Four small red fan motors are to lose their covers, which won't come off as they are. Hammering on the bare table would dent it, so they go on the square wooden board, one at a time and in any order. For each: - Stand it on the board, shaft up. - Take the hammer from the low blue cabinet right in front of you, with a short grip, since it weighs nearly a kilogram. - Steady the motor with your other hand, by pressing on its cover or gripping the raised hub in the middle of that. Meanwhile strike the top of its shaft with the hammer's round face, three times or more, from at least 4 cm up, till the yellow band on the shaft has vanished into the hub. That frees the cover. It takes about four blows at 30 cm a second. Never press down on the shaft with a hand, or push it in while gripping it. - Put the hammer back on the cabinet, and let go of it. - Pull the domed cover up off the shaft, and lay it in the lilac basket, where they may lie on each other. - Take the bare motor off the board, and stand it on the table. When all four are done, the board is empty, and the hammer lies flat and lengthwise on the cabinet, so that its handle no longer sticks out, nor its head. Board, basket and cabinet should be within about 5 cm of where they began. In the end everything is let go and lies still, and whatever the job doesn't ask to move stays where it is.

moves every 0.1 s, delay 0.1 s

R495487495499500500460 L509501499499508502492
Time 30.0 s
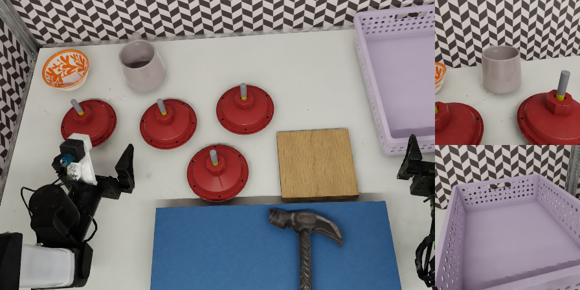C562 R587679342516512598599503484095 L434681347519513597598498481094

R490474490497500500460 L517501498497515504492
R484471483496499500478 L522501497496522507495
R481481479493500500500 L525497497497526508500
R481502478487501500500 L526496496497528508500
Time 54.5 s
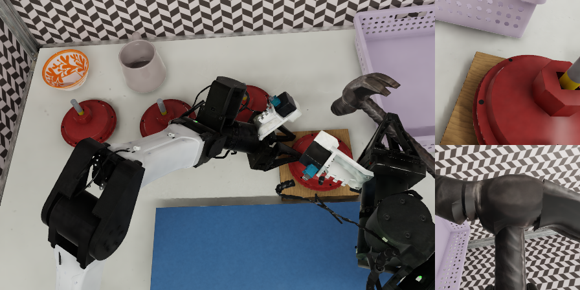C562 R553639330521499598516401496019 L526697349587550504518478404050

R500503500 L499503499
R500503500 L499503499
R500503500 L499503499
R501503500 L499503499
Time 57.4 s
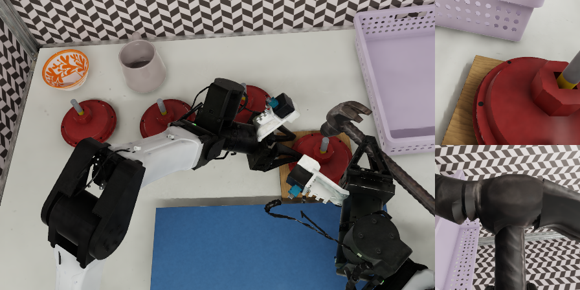C562 R550661331522498598502400497019 L526697349588547505516479403050

R503497494503500501490 L497515496497499504500
R503481494501499501490 L497515496497499504500
R503468494500499502490 L497515496497499504500
R501473496 L497515496497499504500
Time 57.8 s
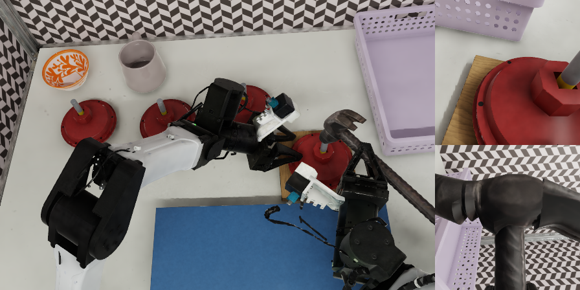C562 R550662331522496597502400496019 L526697349588547505516479403050

R499473498500499502490 L497515496497499504500
R498480499499499500490 L497516496497499504500
R498487499497499498490 L497515496497499504500
R499501501495499500490 L497515496497499504500
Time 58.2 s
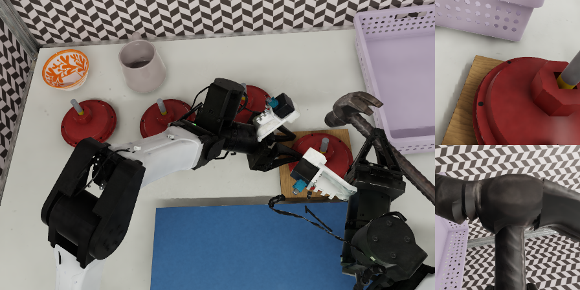C562 R551649330522492597509401490019 L526697349588547505516479403050

R500517503491499503490 L497516496497499504500
R498534502488499497490 L496515496497499504500
R496543499487498491490 L497515496497499504500
R495544499496499488490 L497515496497499504500
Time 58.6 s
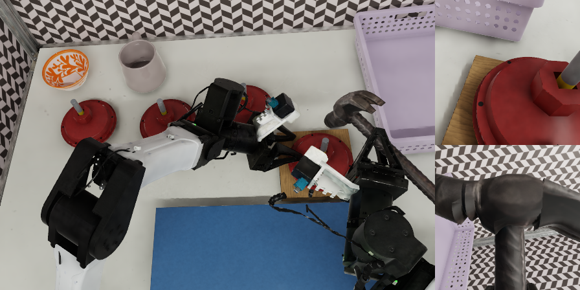C562 R551650330522497597511401495019 L526697349588547504516479403050

R494548500504500486490 L497515496497499504500
R496552500501500487490 L497515496497499504500
R500540497499500492490 L497516496497499504500
R504497494503500501490 L497516496497499504500
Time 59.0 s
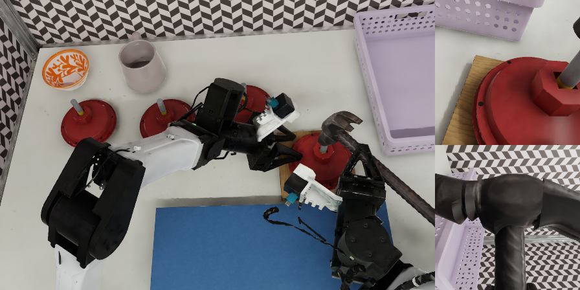C562 R549666332522498598500400498019 L526697349588547504516479403050

R504481494501500501490 L497515496497499504500
R504468494500500502490 L497515496497499504500
R502474496 L497515496497499504500
R500474498500499502490 L497515496497498504500
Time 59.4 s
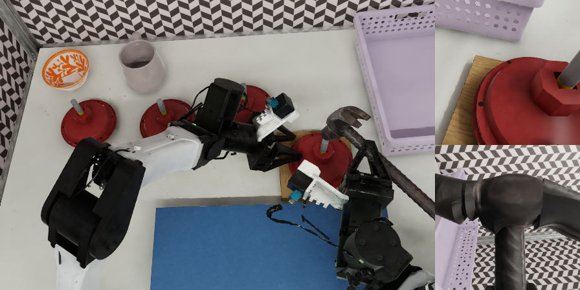C562 R551657330522494597504400493019 L526697349588547504516479403050

R499480499499499500490 L497515496497498504500
R499486499497499498490 L496515496497498504500
R500500501495499501490 L496516497496498504500
R500517503491498503490 L496516497496498505500
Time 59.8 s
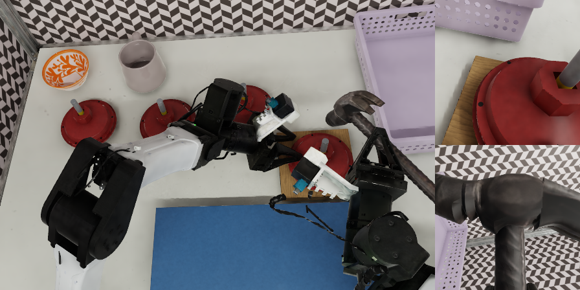C562 R551648330522492597509401490019 L526697349588547505516480403050

R498535502488498497490 L496515496496498505500
R496544500487498490490 L496515496496498505500
R494545500496499487490 L496515496496498505500
R493550500503500486490 L496516497496498505500
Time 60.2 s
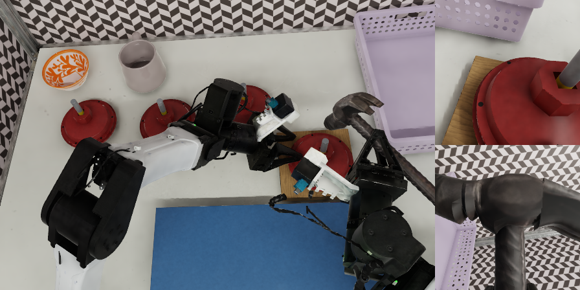C562 R551652330522498598510401495019 L526697349588547505516480403050

R496551500501500488490 L496515497496498505500
R501539497500500493490 L496515497496498505500
R504496494503500501490 L496516496496498505500
R504482494501500501490 L496516496496498505500
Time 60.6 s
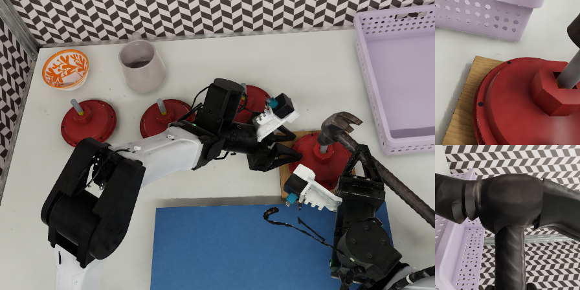C562 R549666332522497598500400497019 L526697349588547505516480403050

R504473494500500502490 L496516496496498505500
R503473495 L496515497496498505500
R500481498499500501490 L496515496496498505500
R499493499497500498490 L496515497496498505500
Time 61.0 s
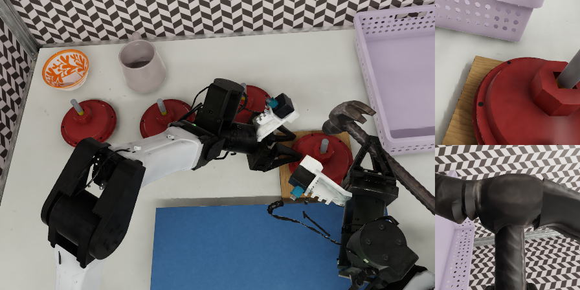C562 R551655330522493597507401491019 L526697349588547505516480403050

R498500499496499497490 L496516496496498505500
R499499499497499497490 L496515497496498505500
R498496499 L496515496496498505500
R498492500 L496515496496498505500
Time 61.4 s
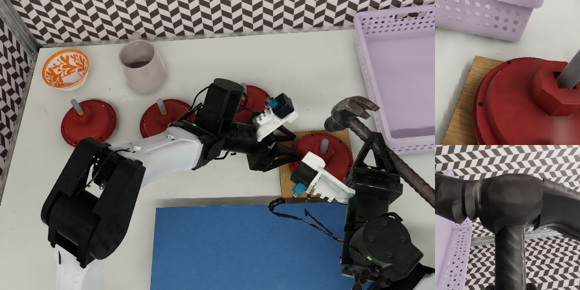C562 R551653330522494597506400493019 L526697349588547504516480403050

R497491500500499500490 L496516496496498505500
R497492500500499501490 L496516497496498505500
R498492500 L496515497496498505500
R497496500 L496515496496498505500
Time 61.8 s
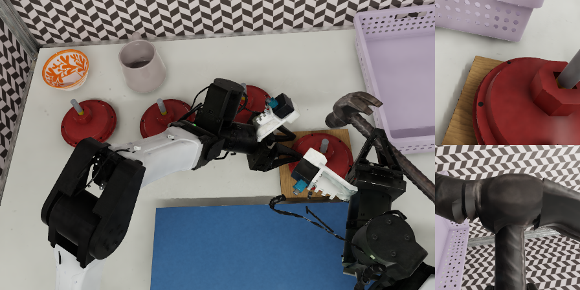C562 R551649330522494597507401492019 L526697349588547504516480403050

R497498500 L496515496496498505500
R497501500 L496515497496498505500
R497501500 L496515497496498505500
R497501500 L496515497496498505500
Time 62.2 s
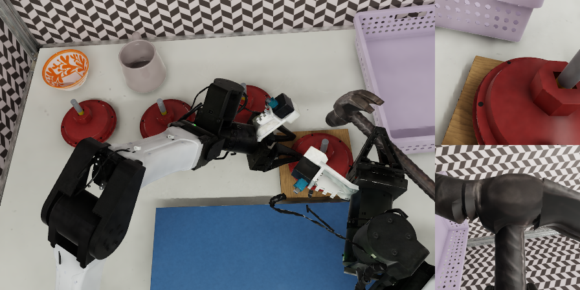C562 R551649330522494597508401492019 L526697349588547504516480403050

R497500500 L496515496496498505500
R497500500 L496516496496498505500
R497499500 L496515496496498505500
R498499500 L496515497496498505500
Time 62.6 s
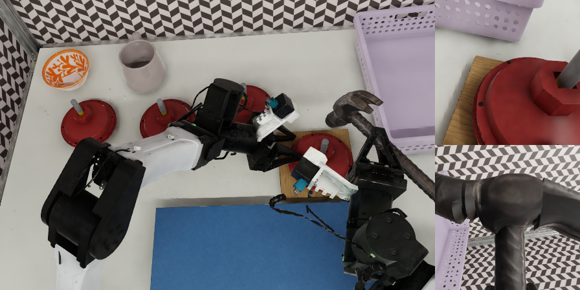C562 R551649330522494597507401493019 L526697349588547504516480403050

L496515497496498505500
L496515496496498505500
L496515496496498505500
L496515497496498505500
R491506495496499502490 L496516497496498505500
R482512489490497505490 L496515496496498505500
R476516484484496507490 L496515496496498505500
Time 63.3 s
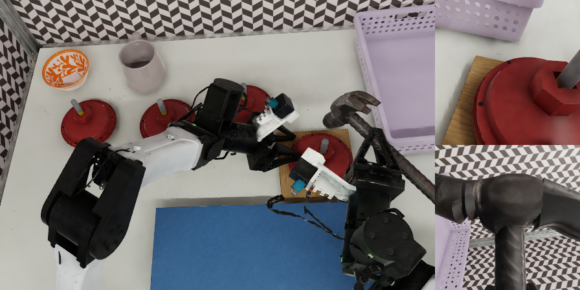C562 R549649329520496598509401494019 L526697349588547504516480403050

R477520482480496508490 L496515496496498505500
R481525483476496507490 L496516497496498505500
R486533483474497505490 L496516497496498505500
R487537484472496504490 L496515497496498505500
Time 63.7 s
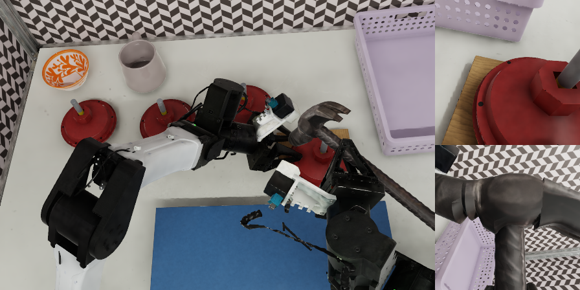C562 R537649324508513599521403511019 L526697349588547504516480403050

R488538483473495503490 L496515496496498505500
R488534484474494504490 L497515496496498505500
R487532485475494504490 L496515496496498505500
R486530487476494504490 L496515497496498505500
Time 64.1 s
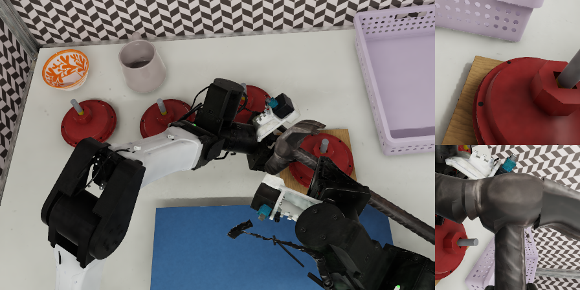C562 R529656319493538592527412538019 L526697349588547504516480403050

R485529488477493504490 L496516497496498505500
R484528489477493504490 L496515497496498505500
R484527489477493504490 L496515497496498505500
R484525490478493504490 L496515497496498505500
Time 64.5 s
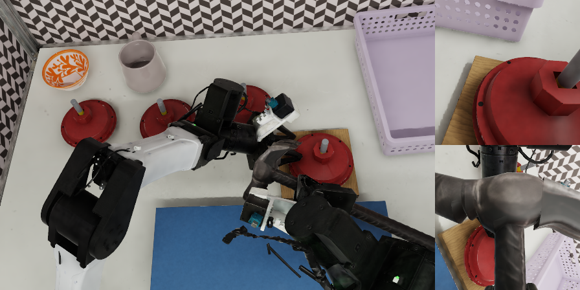C562 R521661314477557578527426562019 L526697349588547504516480403050

R484524491478493505490 L496515496496498505500
R484523490478493505490 L497515496496498505500
R482523489478492505490 L496515496496498505500
R480523487478492505490 L496515497496498505500
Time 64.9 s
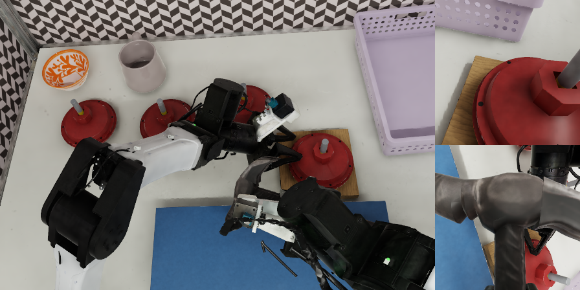C562 R514666309463571560525445580019 L526697349588547504516480403050

R479523486477491506490 L496516497496498505500
R479524484477491506490 L496516497496498505500
R478524483476490506490 L496515497496498505500
R477524481476490506490 L496515497496498505500
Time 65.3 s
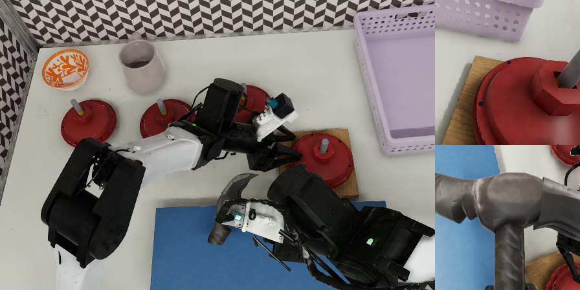C562 R507671305452578540519465592019 L526697349588547504516480403050

R476524480476490507490 L496515496496498505500
R476526480477490507490 L496515496496498505500
R475527481477490508490 L496515496496498505500
R477528487482493507490 L496515497496498505500
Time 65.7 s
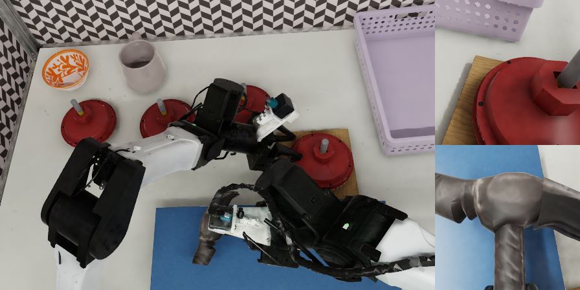C562 R500677299444581518511486598019 L526697349588547504516479403050

R481526492487495506490 L496515497496498505500
R485522495491497505490 L496515497496498505500
R492517495493498503490 L497515496496498505500
R497516493493498501490 L496515496496498505500
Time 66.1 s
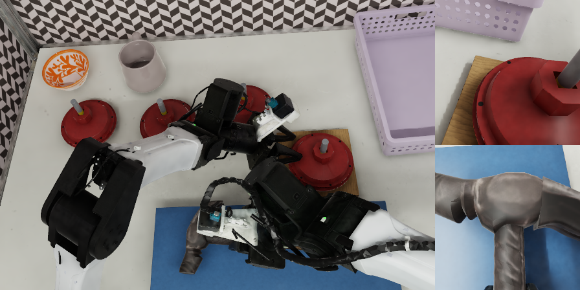C562 R494682298439579509508495600019 L526697349588547504516479403050

R502517492493499499490 L496515497496498505500
R504518491492499499490 L496516497496498505500
R504518491492499498490 L496515497496498505500
R505519491492499498490 L496515496496498505500
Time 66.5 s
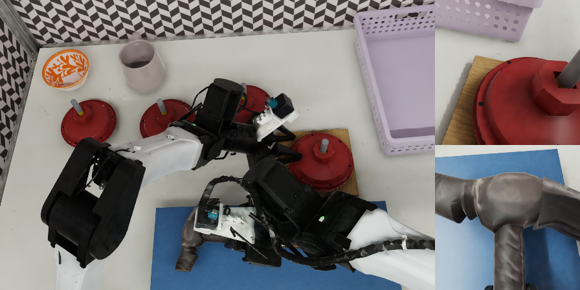C562 R492682299437577509508495600019 L526697349588547504516479403050

R505523491493499497490 L496515497496498505500
R505523492495499498490 L496515497496498505500
R504518496497500498490 L496515496496498505500
R502512499 L497515496496498505500
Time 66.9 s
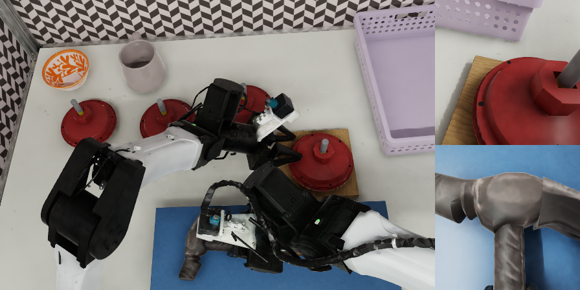C562 R493688296439579504507500600019 L526697349588547504516479403050

R500506501 L497515496496498505500
R499506501 L496515497496498505500
R501509499 L496515497496498505500
R502512499 L496515497496498505500
